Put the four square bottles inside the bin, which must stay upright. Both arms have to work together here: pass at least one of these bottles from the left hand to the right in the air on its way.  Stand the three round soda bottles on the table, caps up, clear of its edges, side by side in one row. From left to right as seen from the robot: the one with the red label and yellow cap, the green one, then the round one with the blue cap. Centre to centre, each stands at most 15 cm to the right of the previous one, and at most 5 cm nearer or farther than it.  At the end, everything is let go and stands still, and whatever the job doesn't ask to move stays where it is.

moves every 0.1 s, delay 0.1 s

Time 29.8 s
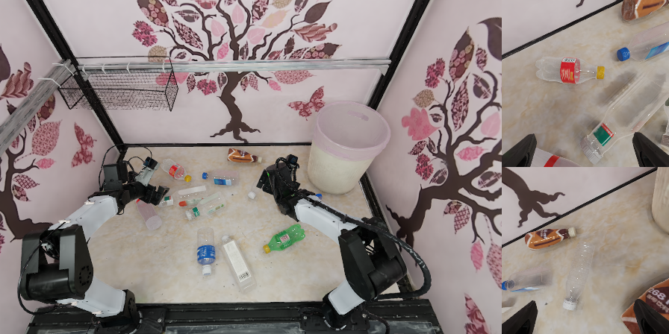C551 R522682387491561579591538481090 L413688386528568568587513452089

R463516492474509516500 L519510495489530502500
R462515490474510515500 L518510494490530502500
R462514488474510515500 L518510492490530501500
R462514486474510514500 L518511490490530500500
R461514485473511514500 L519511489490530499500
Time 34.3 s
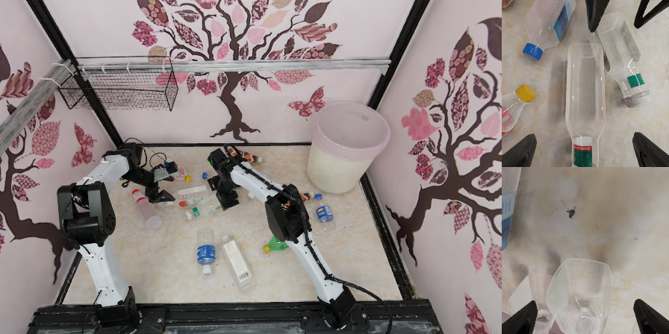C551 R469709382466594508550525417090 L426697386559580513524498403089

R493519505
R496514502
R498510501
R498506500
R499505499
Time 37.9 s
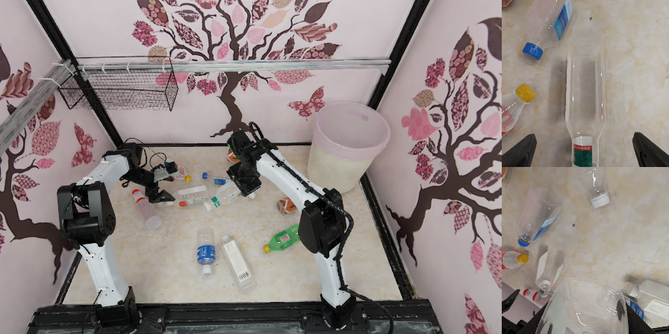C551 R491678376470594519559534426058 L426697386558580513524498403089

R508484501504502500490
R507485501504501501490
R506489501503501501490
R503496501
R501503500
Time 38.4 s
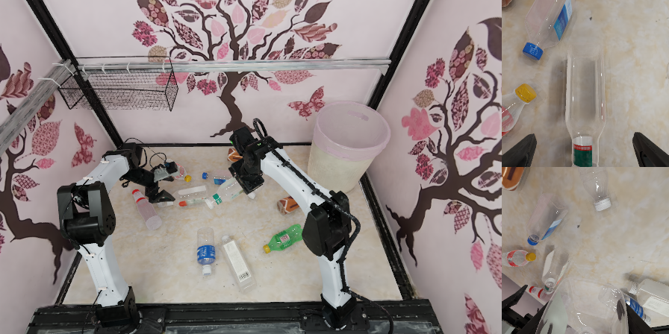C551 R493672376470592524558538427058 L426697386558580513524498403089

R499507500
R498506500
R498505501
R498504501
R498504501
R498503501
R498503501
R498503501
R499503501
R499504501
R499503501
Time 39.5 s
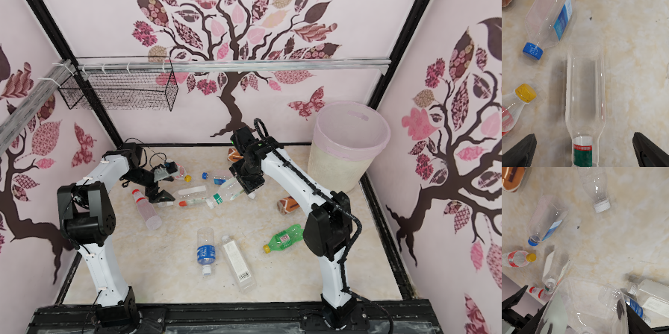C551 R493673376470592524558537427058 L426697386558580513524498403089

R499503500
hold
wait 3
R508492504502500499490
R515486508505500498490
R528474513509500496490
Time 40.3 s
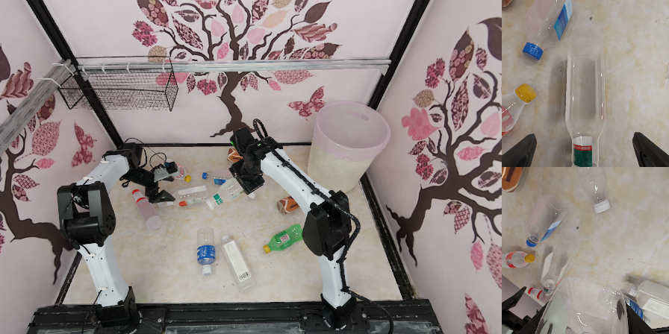C551 R493674376470593523558537427058 L426697386558580513524498403089

R539463518513500494490
R549448521517499493490
R555435521521498492490
R541442513518498494490
R542442510518498493490
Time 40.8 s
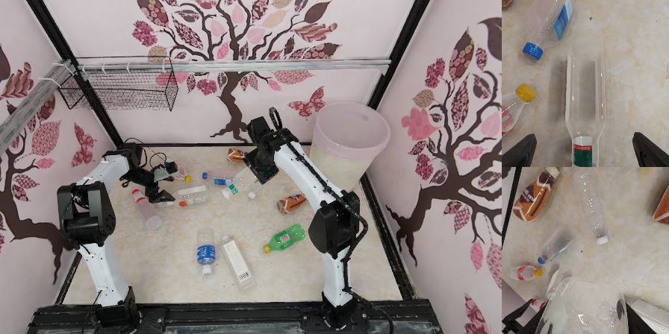C551 R507666385477591534561541432058 L426697386558580513524498403089

R545444511518498492490
R552440513520498490490
R560433516522499489490
R545444509518499492490
R542443506518498492490
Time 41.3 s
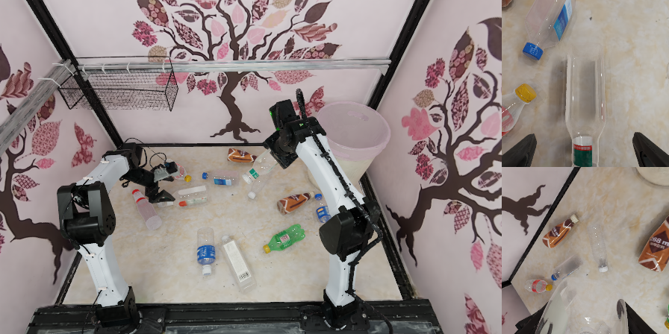C551 R525650392485585551565547441058 L426697386558580513524498403089

R545443506519498490490
R551437509521498489490
R559429510524500488490
R543440505520500491490
R539439503520499490490
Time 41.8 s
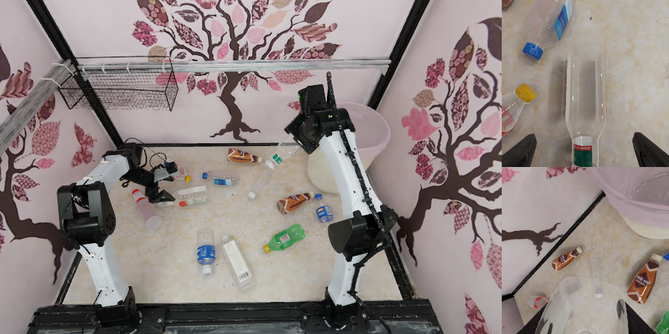C551 R543636398493576565571549450058 L426697386558580513524498403089

R541438505521498490490
R548434508523499488490
R554433509524500487490
R550437509523499487490
R544440510522498487490
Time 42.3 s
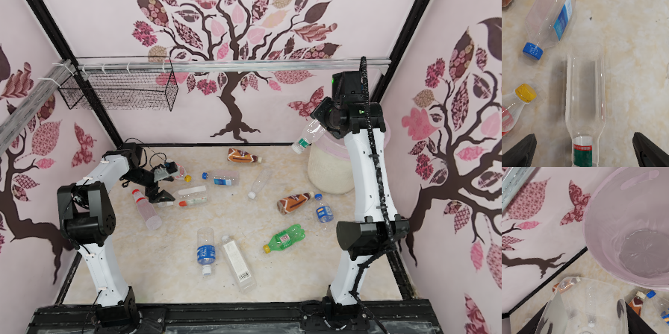C551 R562620401503562578577548458058 L426697386558580513524498403089

R540449512519497487490
R538457515517496487490
R524471514512496490490
R523483518509496490490
R524488520508496489490
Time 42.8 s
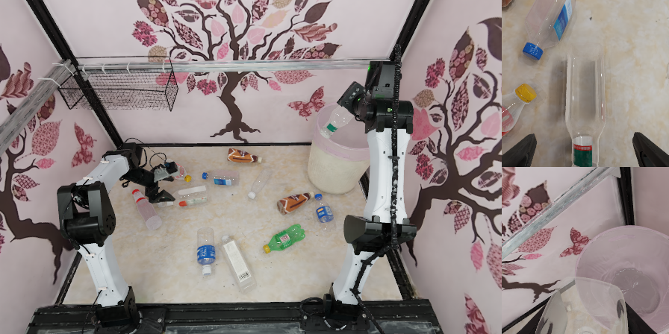C551 R579609405512549587584542465058 L426697386558580513524498403089

R525494522506495489490
R526500523504496489490
R521507523501495490490
R515513523499494491490
R511517521498494491490
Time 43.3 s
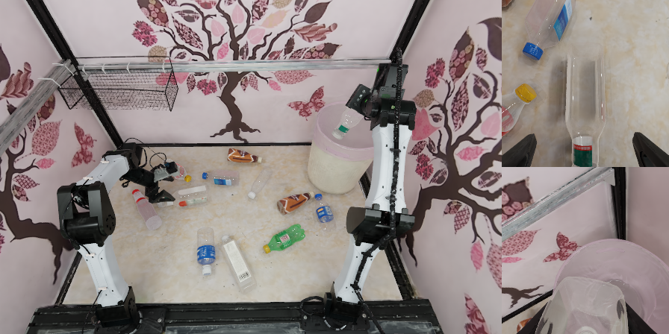C551 R589616413514550585589531467058 L426697386558580513524498403089

R509523518496494492490
R507518515497495493490
R506523516496495494490
R506529518494495495490
R506534518493495495490
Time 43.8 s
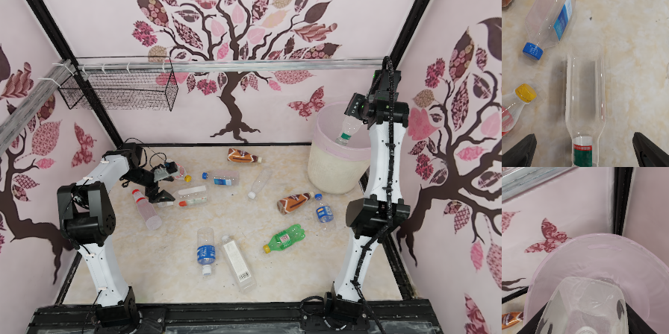C551 R592628418514558580593520469058 L426697386558580513524498403089

R505537516492495495490
R504537513491495495490
R503536511491495495490
R503526509494496497490
R502527508494496497490
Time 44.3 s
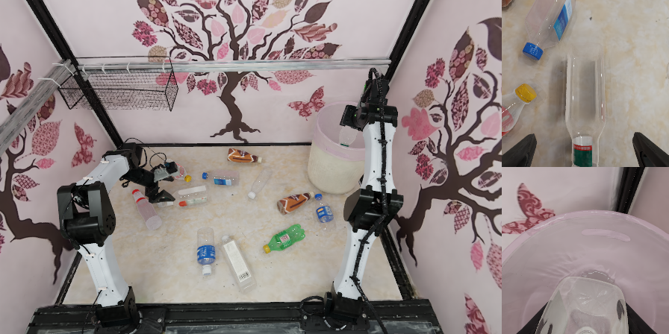C551 R594645424512568572596512473058 L426697386558580513524498403089

R501527507494496496490
R502532508492496496490
R502542509490496496490
R503548509489497496490
R502540506491497496490
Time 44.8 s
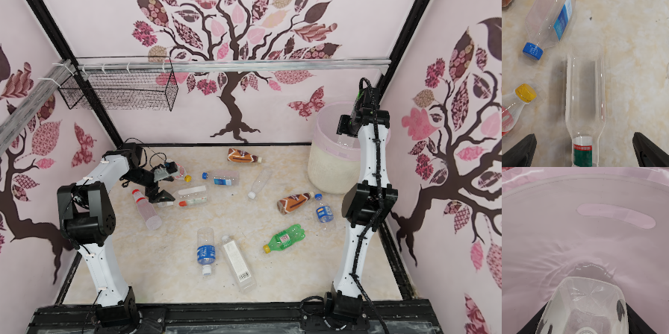C551 R594660426511576564597505477058 L426697386558580513524498403089

R502536504491497496490
R500534505492496496490
R499535505492496496490
R498529504493497496490
R498521503495497497490
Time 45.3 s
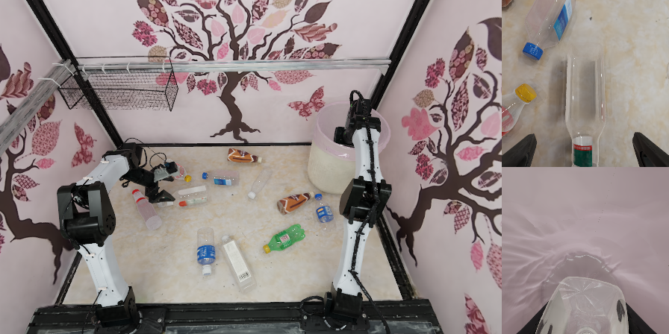C551 R596676428512584554598499480058 L426697386558580513524498403089

R497516503496498497490
R498511503498498498490
R498507503499498498490
R498505503499499498490
R498507503
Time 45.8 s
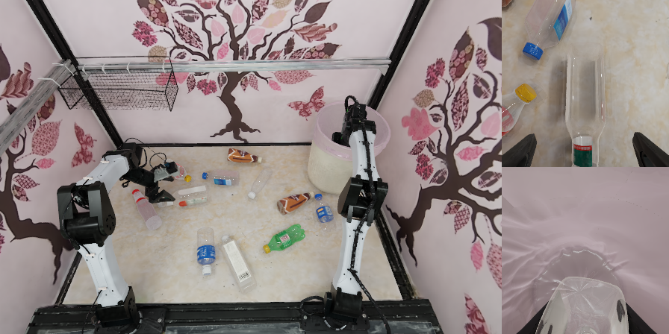C551 R596683428512586549598496483058 L426697386558580513524498403089

R498509503498499499490
R497509503
R497508503499499499490
R497504502
R497502502
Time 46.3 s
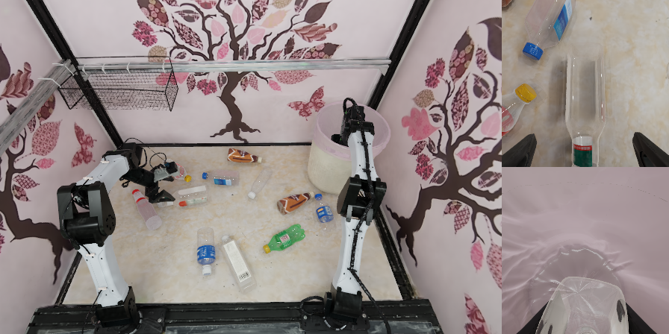C551 R596686428513587547599495484058 L426697386558580513524498403089

R497501502
R497499502
R497498503
R498495503
R498495503
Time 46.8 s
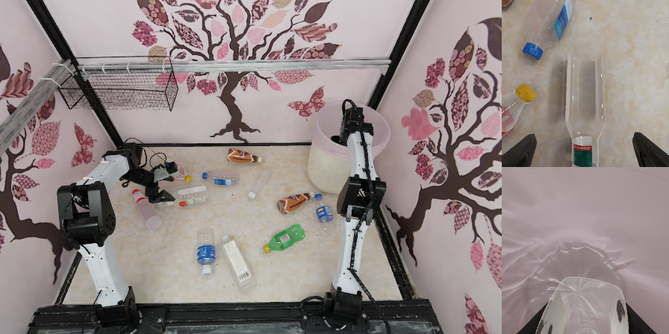C551 R595688428513588546599494484058 L426697386558580513524498403089

R499495502
R500496501
R500496500
R500496500
R500496500
R500496500
R500497500
R500496500
R500497500
R500497500
R500497500
R500497500
R500497500
R500497500
R500497500
R500497500
R500497500
R500497500
R500497500500500500517
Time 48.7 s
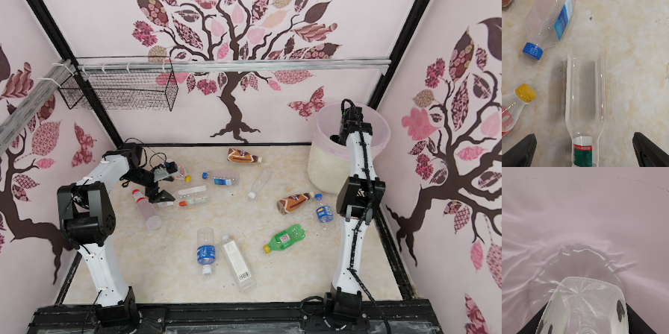C551 R595687428513587547599494484058 L426697386558580513524498403089

R500499499500500500517
R500500499499500500514
R500505498
R500505499
R500507499
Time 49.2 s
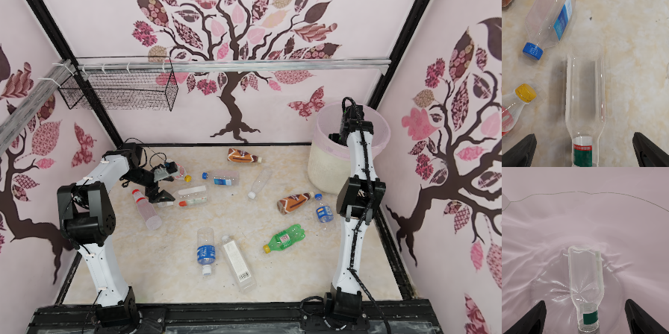C551 R595685429513587548599494484073 L426697386558580513524498403089

R500509499
R500511499
R500511499
R500511499
R500510499
R500509500
R500508500
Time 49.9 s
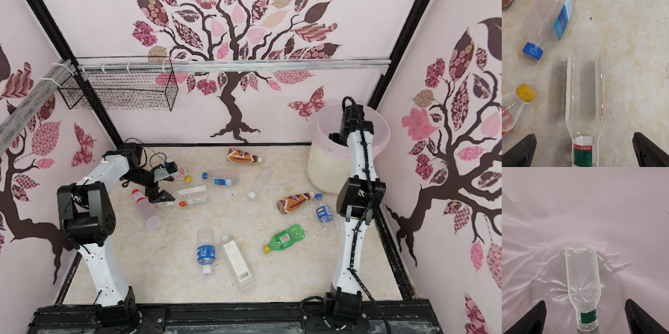C551 R595685428513587548599494484073 L426697386558580513524498403089

R500506500
hold
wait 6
R499492500502498500500
R498485501504497500500
R497472501506495500500
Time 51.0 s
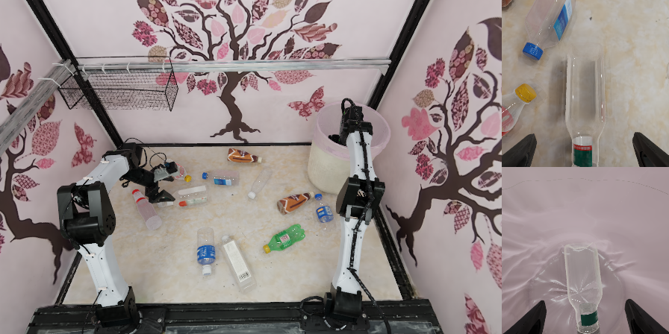C551 R595688428513588546599494485073 L426697386558580513524498403089

R496454502510494500500
R494433502515491501500
R492416500519490501500
R493422500517491501500
R491416497519490501500
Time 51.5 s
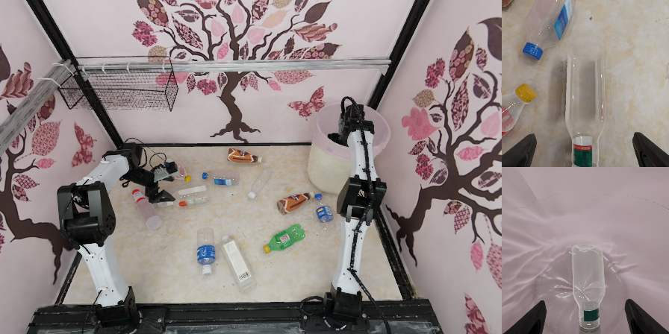C551 R593681428509586551600495491073 L426697386558580513524498403089

R490417495519488501500
R487416489519485502500
R484410487521483502500
R487426489518487502500
R479427488518484502500
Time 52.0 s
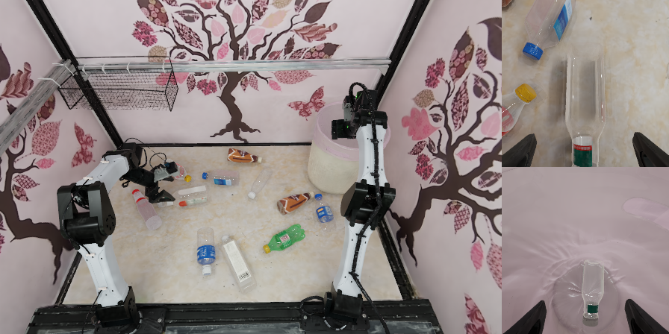C551 R590661427500577564600497503073 L426697386558580513524498403089

R471428488519481502500
R462435491518478501500
R455439492518478501500
R455446493517479501500
R448455495514479500500
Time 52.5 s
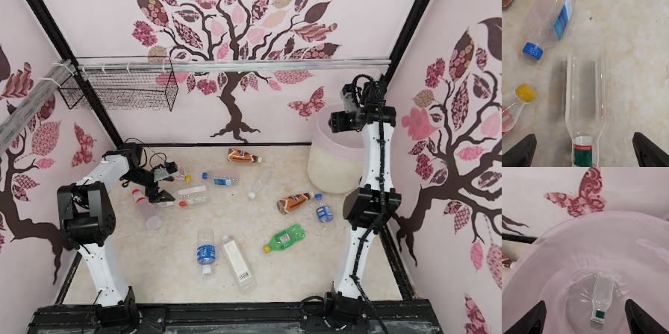C551 R581645424484567573597499522073 L426697386558580513524498403089

R446464496512480500500
R446470498511480500500
R461473497510485500500
R463476497509486500500
R462480498508486500500
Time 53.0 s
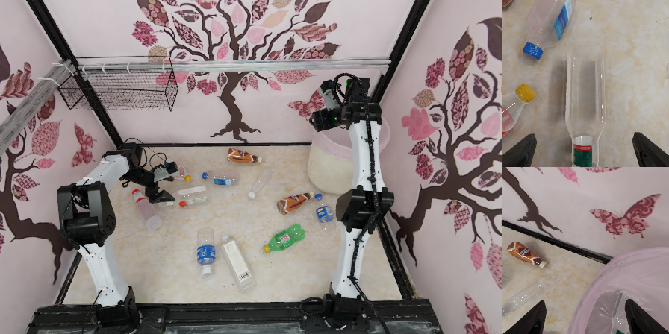C551 R563641424469563571591497542073 L426697386558580513524498403089

R456484498507484500500
R462484498507487501500
R461491498506486501500
R462501499504486501500
R457502499504485501500
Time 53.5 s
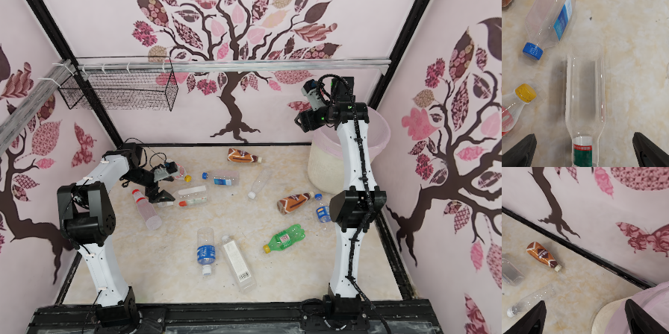C551 R549641424459562567584495555073 L426697386558580513524498403089

R465493499505487501500
R463496500505486501500
R464504502504486501500
R460513500502485501500
R467509500502487502500
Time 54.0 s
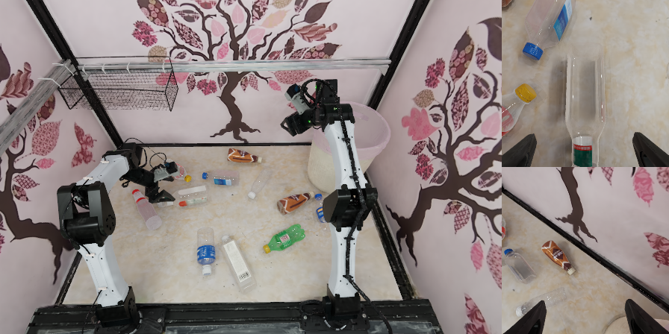C551 R536644424451562561575494566073 L426697386558580513524498403089

R466513500501486502500
R466517502501486502500
R463521502501485502500
R469512500502487502500
R467510498503486503513
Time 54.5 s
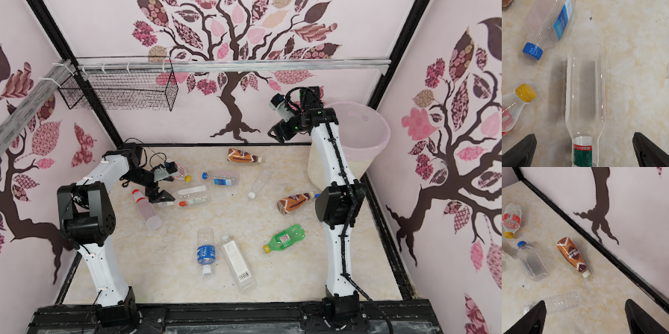C551 R525653424444564552566496575073 L426697386558580513524498403089

R468513498503486503513
R464520499502485503508
R470518499501487503500
R469523498500487503500
R470521497501486503500
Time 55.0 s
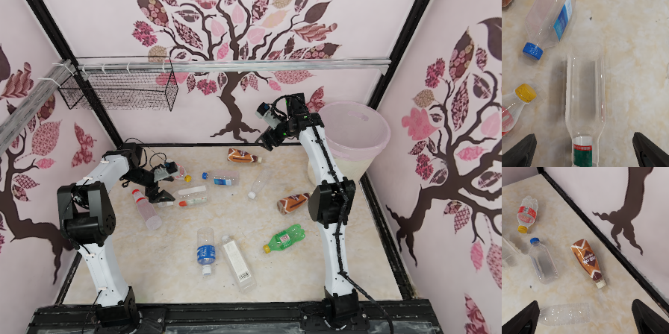C551 R513663422437565542554498584086 L426697386558580513524498403089

R467521495502485503500
R472516496502487504500
R471520494501487504500
R470523494500486504500
R467528493500485504500
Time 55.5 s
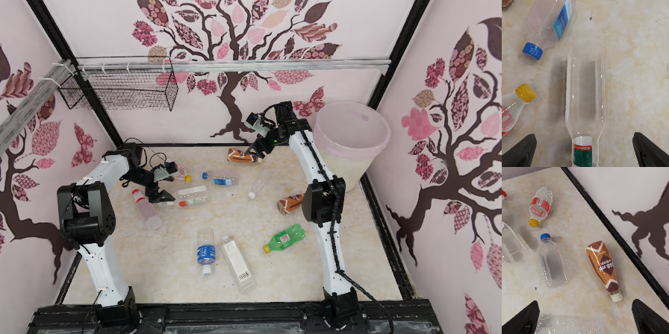C551 R504672421432566533542499591086 L426697386558580513524498403089

R473522494500488504500
R473519492501488504500
R472516491502487505500
R469522491502486505500
R474522492500488505500
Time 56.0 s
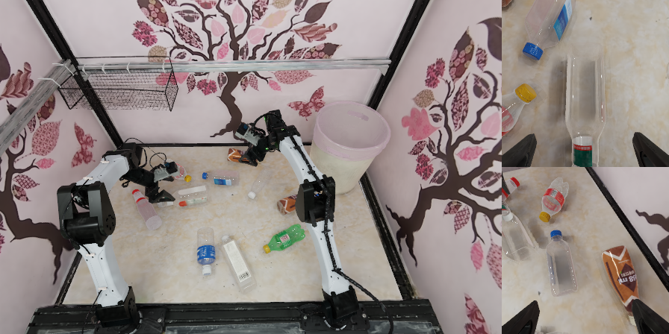C551 R496681419429566524532500595086 L426697386558580513524498403089

R476524490499488505500
R478517491500489505500
R480511492502490505500
R481509493502491505500
R483504494502492506500
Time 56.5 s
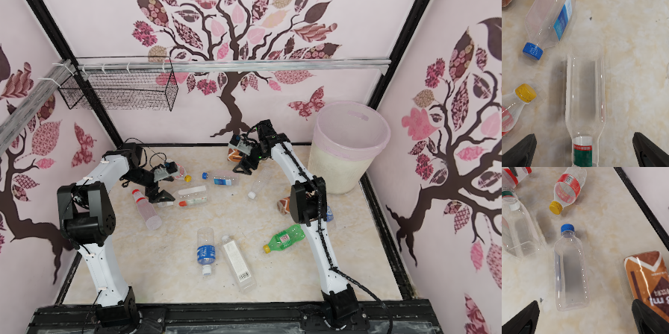C551 R488693416427566514522503598086 L426697386558580513524498403089

R485505494501493505500
R488507494500493505500
R489508494499494504500
R489507493499494505500
R488503494500494505500
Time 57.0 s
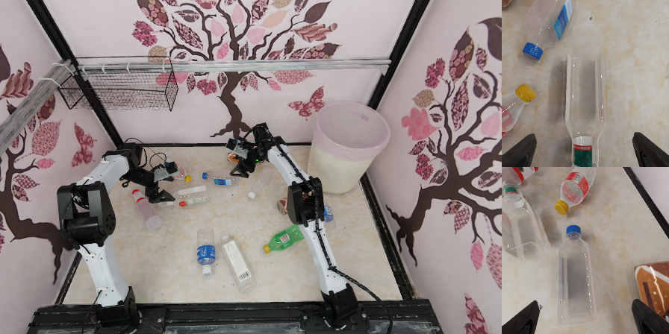C551 R484697414425565511516502599086 L426697386558580513524498403089

R488500494501494505500
R489501494500494505500
R491500495500495505500
R493499496500496504500
R494496497500497504500
